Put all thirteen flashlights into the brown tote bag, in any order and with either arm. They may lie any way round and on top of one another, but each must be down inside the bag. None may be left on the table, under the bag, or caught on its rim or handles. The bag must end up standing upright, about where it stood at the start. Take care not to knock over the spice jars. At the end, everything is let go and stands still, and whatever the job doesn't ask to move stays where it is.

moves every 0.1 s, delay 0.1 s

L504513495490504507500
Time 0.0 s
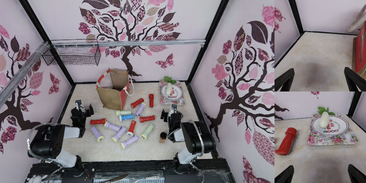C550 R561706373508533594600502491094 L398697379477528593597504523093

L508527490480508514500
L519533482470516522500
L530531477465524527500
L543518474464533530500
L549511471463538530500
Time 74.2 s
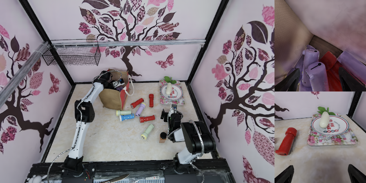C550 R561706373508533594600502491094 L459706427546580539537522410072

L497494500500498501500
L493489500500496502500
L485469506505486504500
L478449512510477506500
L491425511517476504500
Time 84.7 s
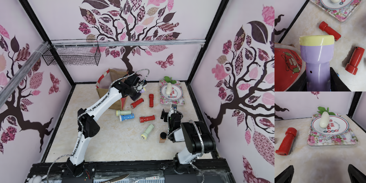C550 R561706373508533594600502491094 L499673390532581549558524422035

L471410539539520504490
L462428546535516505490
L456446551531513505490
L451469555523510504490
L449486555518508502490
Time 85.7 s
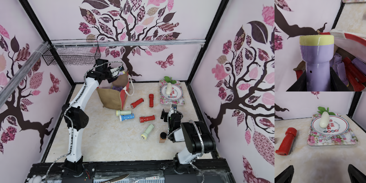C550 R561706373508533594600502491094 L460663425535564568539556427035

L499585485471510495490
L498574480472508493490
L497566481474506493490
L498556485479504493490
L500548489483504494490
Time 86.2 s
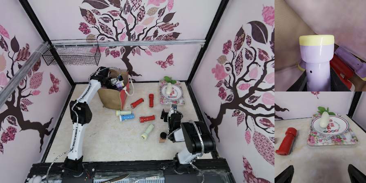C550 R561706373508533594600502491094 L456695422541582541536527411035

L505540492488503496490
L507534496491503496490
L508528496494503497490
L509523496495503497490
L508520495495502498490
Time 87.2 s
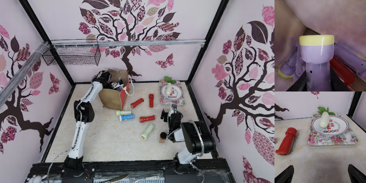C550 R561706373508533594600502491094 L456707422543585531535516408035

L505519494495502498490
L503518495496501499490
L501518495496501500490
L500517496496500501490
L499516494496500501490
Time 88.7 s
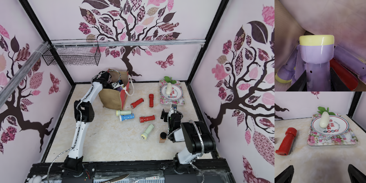C550 R561706373508533594600502491094 L457708422548583530535514407035

L499490495500500502526
L499491495500500502523
L499488498
L497482499501496502500
L494476500501493502500
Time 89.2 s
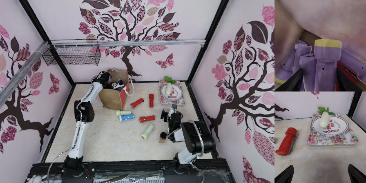C550 R561706373508533594600502491094 L457708421548583529534513407060

L491455514505476498500
L487433528509460495500
L498409534514450488500
L512387538521447482500
L523375523522456477500
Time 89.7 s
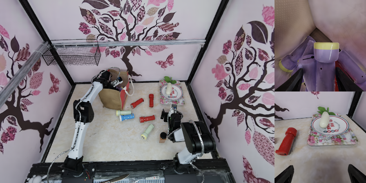C550 R561706373508533594600502491094 L456703425539583541562509422060

L528372506519465474500
L520378485516477477500
L511384472513485482500
L512400456512495491500
L518411446513502498500
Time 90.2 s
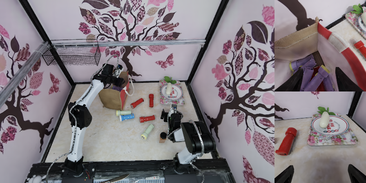C550 R561706373508533594600502491094 L468671423541567562584500445060

L529439432509508505500
L537459426506512508500
L536481425502512509500
L532495427499510509500
L526505432495505508500
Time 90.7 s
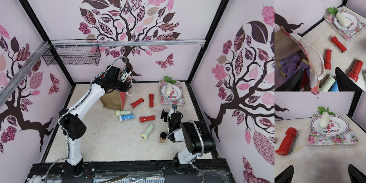C550 R561706373508533594600502491094 L485661396547569555574503432060

L524508435493502506500
L521512438490497503500
L519516440489493501500
L518519444488489500500
L519520447489487499500
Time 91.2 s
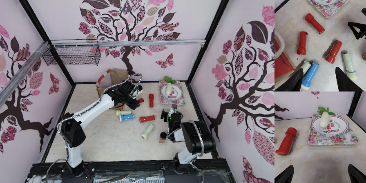C550 R561706373508533594600502491094 L499679369543583535568496426060

L521522450490485498500
L524525452491484498500
L526527457494486497500
L529531461496488497500
L523535472498492499500
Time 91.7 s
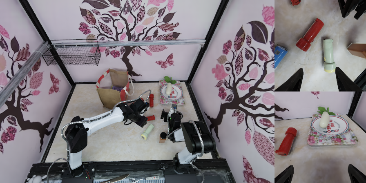C550 R561706373508533594600502491094 L509697344536591520574485435060

L518534481500494501500
L510521494503495500500
L506510503505496500500
L503498508506496498500
L502491510506496498500
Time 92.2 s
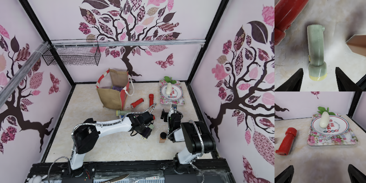C550 R561706373508533594600502491094 L515713334532594514576484437060

L500489510506496498500
L500488509506497499500
L500488509506497499500
L499488509506497499500
L500489508505497499500
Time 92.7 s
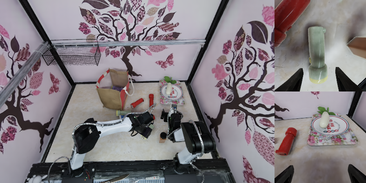C550 R561706373508533594600502491094 L515713335532593516577485438060

L501489505504498498500
L501489503503499498500
L501490502
L501490501
L501492500
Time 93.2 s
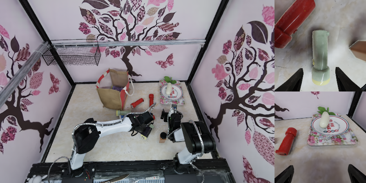C550 R561706373508533594600502491094 L515712337531593520578487439060

L500496499
hold
L499502499
hold
hold
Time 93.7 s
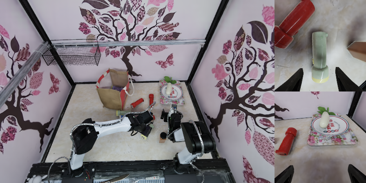C550 R561706373508533594600502491094 L515710337533592521578486439060

hold
L504510501499499500500
L507520503
L510532506499498500500
L512546507499498502500
L510550505498498503500
L508545504498498503500
L506529503
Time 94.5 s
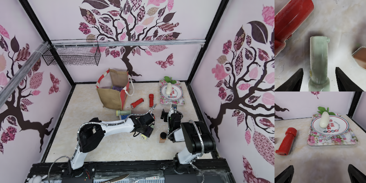C550 R561706373508533594600502491094 L518720339533592521579485441060

L506519502
L504515501
L502515500
L501516500
L500516499
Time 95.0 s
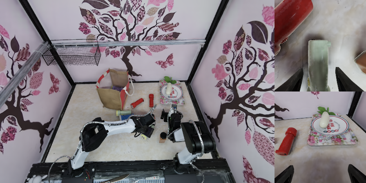C550 R561706373508533594600502491094 L519722340534592522580484441060

L500516499
L500514499
L501506500
L501502501
L500502500
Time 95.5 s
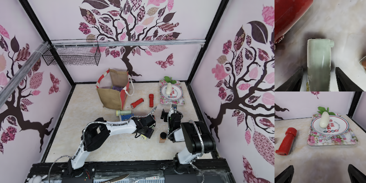C550 R561706373508533594600502491094 L519725339532592521580486442060

L500502500
L499503500
L499502500500500500460
L499503499500500500460
L499501499500500500460
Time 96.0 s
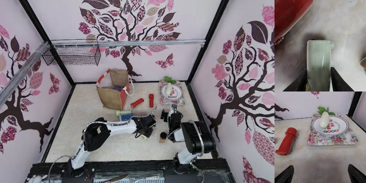C550 R561706373508533594600502491094 L520725340532592522580486442038

L499501499499501500466
L499501499499501500466
L499501499499501500466
L493496495498502503490
L487491492497503506490
L478475492498508510490
L469458493499513513490
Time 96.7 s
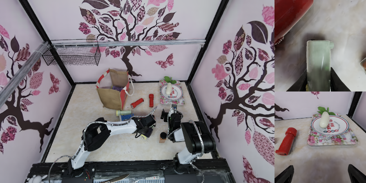C550 R561706373508533594600502491094 L519725339531593521580487441035

L466435506502517513490
L467414522506519509490
L472399541511520504490
L471396547514521501490
L468401547517522502490
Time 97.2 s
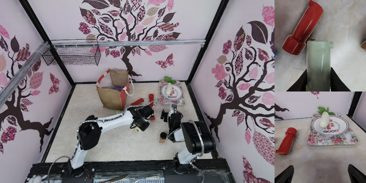C550 R561706373508533594600502491094 L510706347523595520569498428035

L466407545519523502490
L466409547523523503490
L466408550527523502490
L467405554532522502490
L468405556536522503490
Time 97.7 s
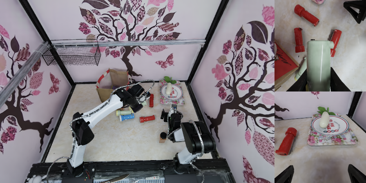C550 R561706373508533594600502491094 L501678368529589535551516415035

L466407560538520504490
L466410564540518504490
L463423570538515502490
L462437574536512501490
L461459575530509499490
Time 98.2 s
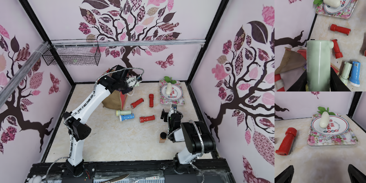C550 R561706373508533594600502491094 L485652396535570563533554422035

L464474575525508497490
L463498569516505496490
L461514563509503495490
L466534545500503496490
L474547529493505496490
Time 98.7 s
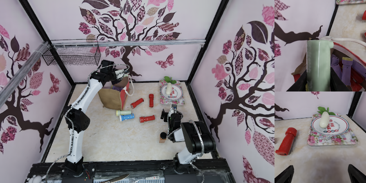C550 R561706373508533594600502491094 L467661421534564569534560428035

L485554511487508496490
L492560499482511496490
L492560493481511496490
L490555492481509496490
L491541494486507495490
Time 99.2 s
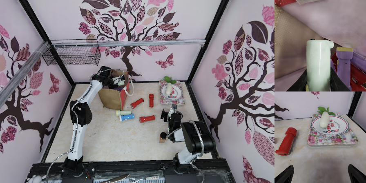C550 R561706373508533594600502491094 L458692425537579549531540414035

L494528498490505495490
L499518499494504496490
L504512502497503496490
L504511502498503497490
L503516501498502498490
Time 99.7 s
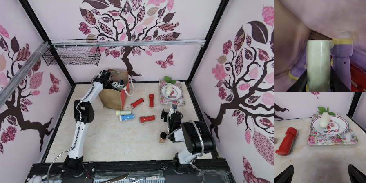C550 R561706373508533594600502491094 L457706425542583538529527408035

L501516501
L499516500
L498515500
L498515500
L498515500
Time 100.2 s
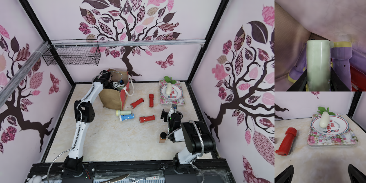C550 R561706373508533594600502491094 L457706425543582537528526408035

L498515500
L497514501
L497514500
L498502501500501501526
L498490502503501501526
L498490502503500501523
L498487501
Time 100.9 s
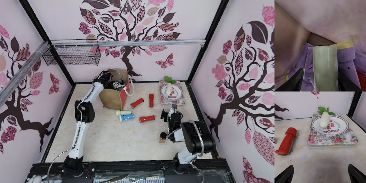C550 R561706373508533594600502491094 L457707425543583537528526408059

L497479501504500500500
L496471502505500500500
L493451508511496501500
L491431514518492501500
L498403518526490501500
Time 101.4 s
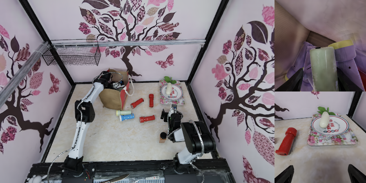C550 R561706373508533594600502491094 L456708425541583537529527408059

L508377520534490500500
L518364516538492499500
L526366505537495499500
L527383487528497499500
L523399475520497499500
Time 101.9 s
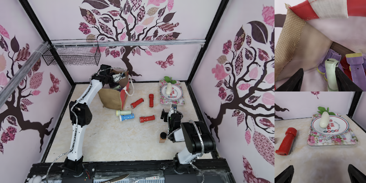C550 R561706373508533594600502491094 L463674429535567566534557425059

L522418458510497500500
L523431444503497500500
L529455431494500501500
L533474425488503503500
L534499426482504504500
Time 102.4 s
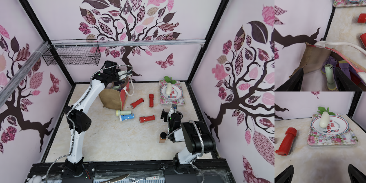C550 R561706373508533594600502491094 L478658411535567566530559425059

L532516428478504505500
L528524432477502505505
L526530436476501505505
L525540441475499506505
L524551444473498507500
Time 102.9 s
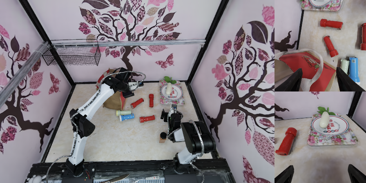C550 R561706373508533594600502491094 L492669389534583544520539410064

L522557447473497507500
L522556447474496506500
L520553452477496505500
L521553456479496505500
L516548465484497504500
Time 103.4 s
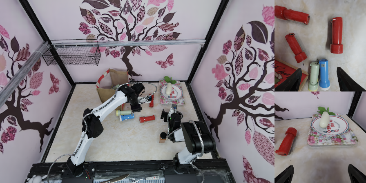C550 R561706373508533594600502491094 L503694371523596517518512402065

L511543472488498504500
L504528480492499502500
L502514488495499500500
L502502494497499498500
L503495496
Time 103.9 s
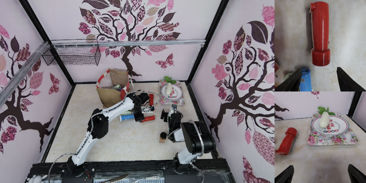C550 R561706373508533594600502491094 L505712362515599504519501402065

L503493496
L502493496
L501493495
L501493496
L500494497
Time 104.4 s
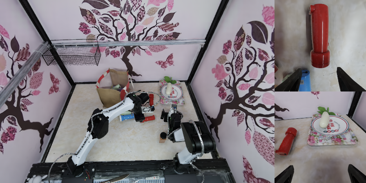C550 R561706373508533594600502491094 L506712362517599503520500402065

L499494497
L499494498
L499494499
L499494499
L500494500
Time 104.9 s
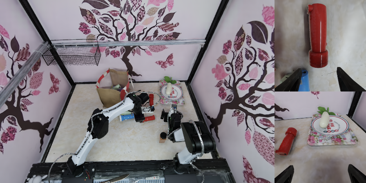C550 R561706373508533594600502491094 L505712361517599501520498402065

L500494501
L501494501
L501494501
L501494501
L501494501
L501496501
hold
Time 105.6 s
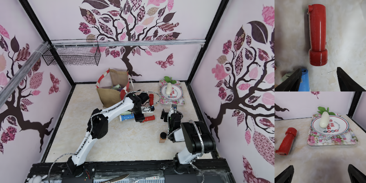C550 R561706373508533594600502491094 L505711361517598502520498402065

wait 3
L503511502
L505521503
L507533503
L508546503
L506549502
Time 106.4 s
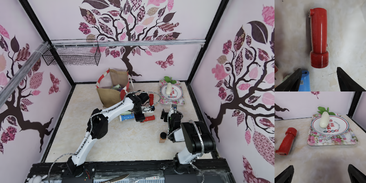C550 R561706373508533594600502491094 L507712362519598503520499402065

L506549502
L503542501498500503500
L502534501
L501527500
L500524500
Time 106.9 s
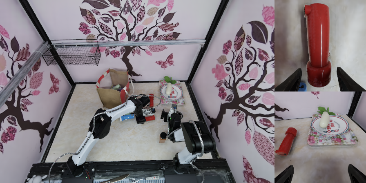C550 R561706373507533594600502491094 L508720362519598503519499402065

L500522500
L499522500
L499523500
L499520499
L499512500
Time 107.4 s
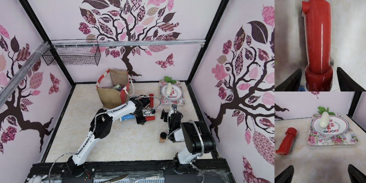C550 R561706373507533594600502491094 L508724362518598502519499402065

L500503500
hold
hold
hold
hold
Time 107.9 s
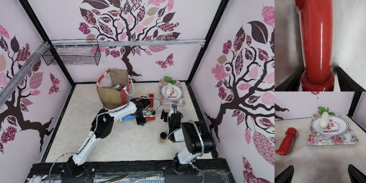C550 R561706373507533594600502491094 L508726362517599501519498402065

hold
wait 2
L499499500500499500460
L499499500500499500460
L499499500500500500460
L499499500500500500460
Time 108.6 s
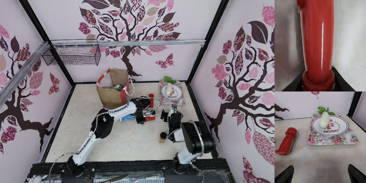C550 R561706373507533594600502491094 L508726362517599502520498402044

L499499500500500500460
L499499500500500500460
L495494496498501502490
L490488492497503504490
L488470496499506504490
L487451502503510503490
